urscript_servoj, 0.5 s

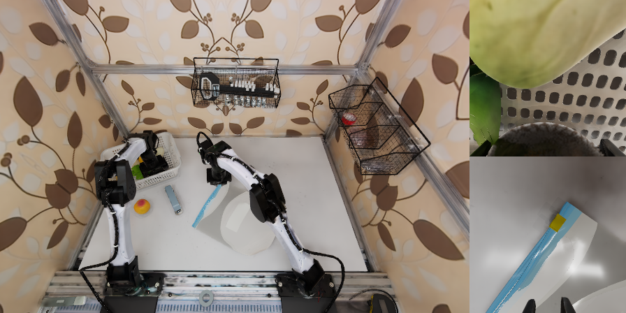R joints 41 143 136 -78 1 34, 383 18 73, 7 5 -100, 11 -99 -4, 18. L joints 3 137 115 -69 1 -30, 463 325 32, 0 -1 -100, 53 -85 1, 73. Camera -114 -57 882, 63 1 -78, 0 -100 -1
servoj([0.7087, 2.5011, 2.3723, -1.3591, 0.0188, 0.6009]) # right
rq_move(206) # right
servoj([0.0460, 2.3889, 2.0104, -1.1963, 0.0134, -0.5278]) # left
rq_move(56) # left

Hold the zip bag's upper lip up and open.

servoj([0.7566, 2.4186, 2.3424, -1.3134, -0.0118, 1.0760]) # right
rq_move(209) # right
rq_move(68) # left
